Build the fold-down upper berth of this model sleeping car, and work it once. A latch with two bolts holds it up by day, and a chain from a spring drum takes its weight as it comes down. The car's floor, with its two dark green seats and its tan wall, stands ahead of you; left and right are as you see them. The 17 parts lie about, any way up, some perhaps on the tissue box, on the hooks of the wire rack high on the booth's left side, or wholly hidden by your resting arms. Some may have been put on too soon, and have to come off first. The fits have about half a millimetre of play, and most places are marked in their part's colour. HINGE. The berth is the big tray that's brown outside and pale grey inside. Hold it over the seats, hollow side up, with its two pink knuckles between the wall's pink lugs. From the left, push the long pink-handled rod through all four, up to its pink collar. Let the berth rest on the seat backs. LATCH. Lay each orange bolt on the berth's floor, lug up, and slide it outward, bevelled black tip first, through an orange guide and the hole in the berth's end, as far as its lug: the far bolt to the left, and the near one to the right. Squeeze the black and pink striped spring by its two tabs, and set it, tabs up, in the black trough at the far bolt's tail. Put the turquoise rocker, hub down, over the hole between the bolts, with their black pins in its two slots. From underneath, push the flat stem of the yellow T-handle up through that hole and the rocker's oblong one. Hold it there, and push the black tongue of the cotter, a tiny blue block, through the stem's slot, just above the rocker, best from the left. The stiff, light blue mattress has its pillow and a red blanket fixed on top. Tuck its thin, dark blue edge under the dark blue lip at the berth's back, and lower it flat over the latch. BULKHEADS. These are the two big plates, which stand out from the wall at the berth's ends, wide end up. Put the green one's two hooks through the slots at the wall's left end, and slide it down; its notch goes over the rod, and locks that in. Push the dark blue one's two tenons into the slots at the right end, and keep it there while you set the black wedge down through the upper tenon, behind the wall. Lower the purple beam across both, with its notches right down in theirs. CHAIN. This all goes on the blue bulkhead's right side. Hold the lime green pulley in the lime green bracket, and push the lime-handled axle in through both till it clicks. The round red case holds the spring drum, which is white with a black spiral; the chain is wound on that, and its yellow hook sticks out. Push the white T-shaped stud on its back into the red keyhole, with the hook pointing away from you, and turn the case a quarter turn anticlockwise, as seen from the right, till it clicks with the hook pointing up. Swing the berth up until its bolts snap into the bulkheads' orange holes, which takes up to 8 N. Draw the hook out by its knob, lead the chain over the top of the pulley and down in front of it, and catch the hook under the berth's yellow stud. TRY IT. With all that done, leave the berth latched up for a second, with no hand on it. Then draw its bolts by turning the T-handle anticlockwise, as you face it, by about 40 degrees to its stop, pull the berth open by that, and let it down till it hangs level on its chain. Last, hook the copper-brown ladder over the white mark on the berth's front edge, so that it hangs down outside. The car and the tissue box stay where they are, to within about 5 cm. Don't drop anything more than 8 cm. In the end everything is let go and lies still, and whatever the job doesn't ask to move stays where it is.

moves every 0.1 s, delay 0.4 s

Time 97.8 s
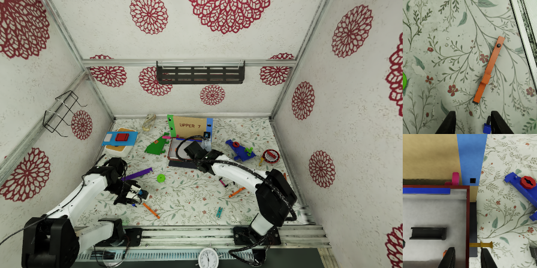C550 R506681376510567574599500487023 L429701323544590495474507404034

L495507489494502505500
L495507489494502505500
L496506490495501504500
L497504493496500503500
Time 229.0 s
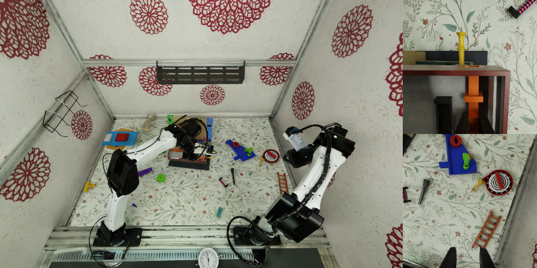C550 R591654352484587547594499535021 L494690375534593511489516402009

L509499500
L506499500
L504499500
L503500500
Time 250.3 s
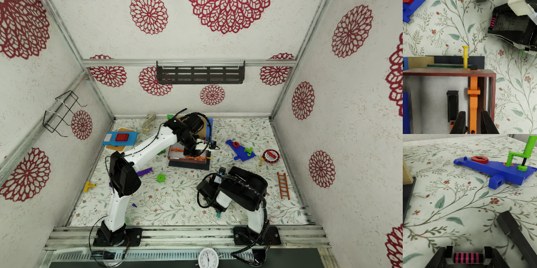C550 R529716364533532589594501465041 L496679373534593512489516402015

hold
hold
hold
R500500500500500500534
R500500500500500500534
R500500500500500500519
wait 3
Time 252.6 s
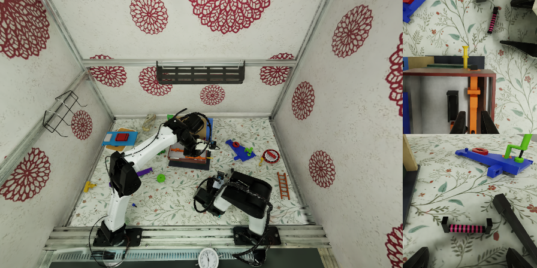C550 R527716356532536588594498467074 L496679373534593512489516402015

R498488500505501501500
R497488501505501502500
R496487501505500502500
R496487501505500502500
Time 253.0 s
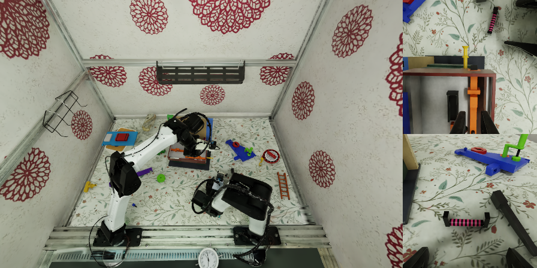C550 R527715354533536587594498465074 L496679373534593512489516402015

R496489501504500501500
R498494501503501500500
R500498501
R501500500
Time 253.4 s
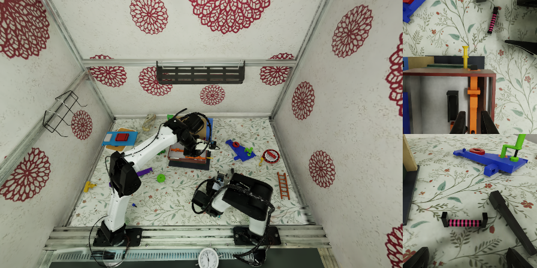C550 R527714354533535588594500465074 L496679373534593512489516402015

hold
R501502499
R500502500
hold
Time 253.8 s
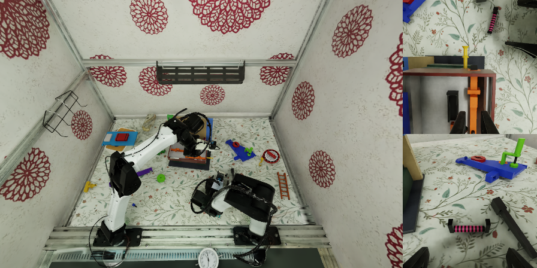C550 R526712355533532589593502464074 L496679373534593512489516402015

hold
hold
hold
R500500502493499502507 L485500496500494499500
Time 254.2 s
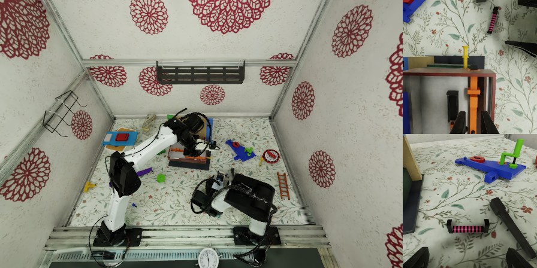C550 R526712355533532589593502464074 L496679373534593512489516402015

R501497503487499504507 L471500493499488497500
R500496503485499506500 L466496491500486497500
R500495504481499508500 L464481498504483493500
R501499503478498507500 L465475502507481491500
R502502501478497505500 L467481501506483492500
R501502500477496506500 L465485500505482493500
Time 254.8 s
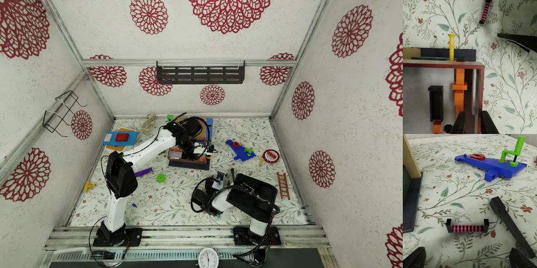C550 R526711355533536587593502464081 L491684369530595508493511401015

R499503499476495506500 L463488500505481493500
R499502499478496506500 L465490499505482495500
R498501498479496507500 L467487500505483495500
R498501497481495506500 L473487503506485495500
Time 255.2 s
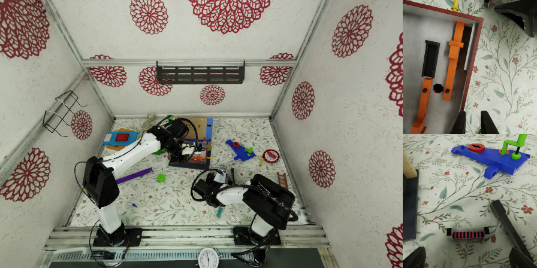C550 R527708357531551580592503462081 L479681366533593514510511401015

R498500496482496506500 L473490503505486496500
R497499497485496506500 L476492502505488497500
R496499497487496506500 L480491503505490498500
R496499497490496505500 L485492503505492498500
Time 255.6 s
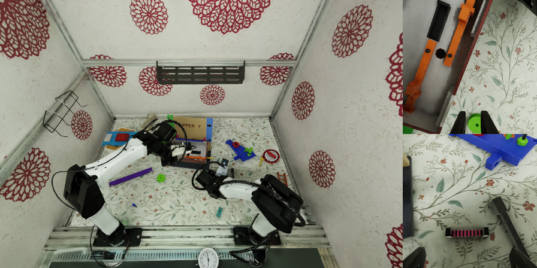C550 R528708359528566569592501462081 L468680364534592519527510404015

R497496498487496507500 L490492505505495499500
R496493501484497509500 L493493505505496499500
R497492502484497510500 L494493505505497500500
R496493500482496510500 L494493505505497500500
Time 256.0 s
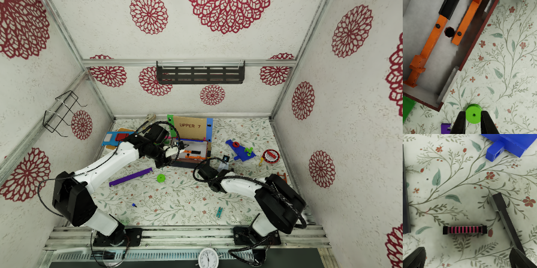C550 R528708359526575560593499462081 L462680362534591523537509408015

R496496496479495509500 L494493505505498500500
R496497495479495509500 L495493505504498500500
R495500494484496507500 L497496504503499500500
R496504490488496505500 L499499502
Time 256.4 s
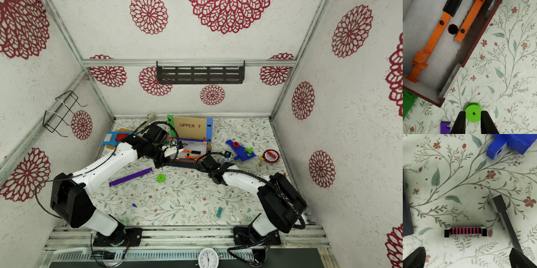C550 R529706361521583551592500462081 L461680363534591524539510409015

R496505490492496504500
R496503494495497504500
R496501497497497504500
R496501498497498503500
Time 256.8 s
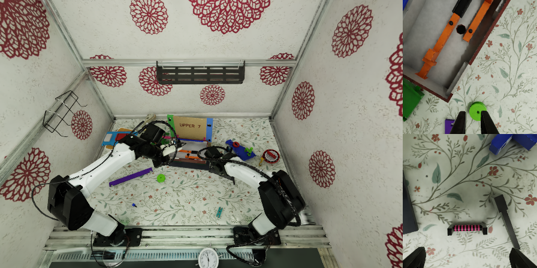C550 R529704362516591539593500462081 L460678364533590528541513410015

R497500499498498503500
R498500500
R498499501
R499498501
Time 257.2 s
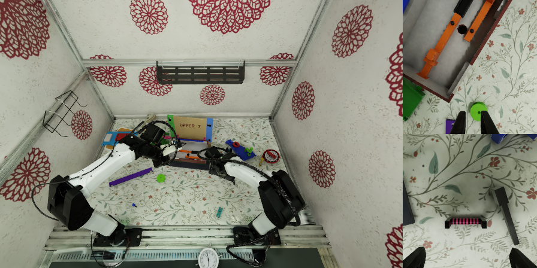C550 R528705360514593535593499464081 L460678364533590528541513410015

R499498501
R499498502
R499498502
R499498502
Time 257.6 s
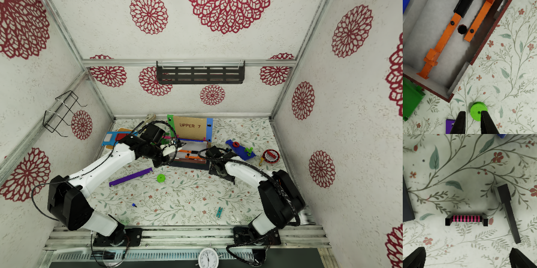C550 R528705359512594533594500465081 L460678364533590528541513410015

R499498502
R500498502
R499498501
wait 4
R501508505
R502515508500500500500
R503521509
R506526506497500498500
R506528502496499497500
R506525500496499498500
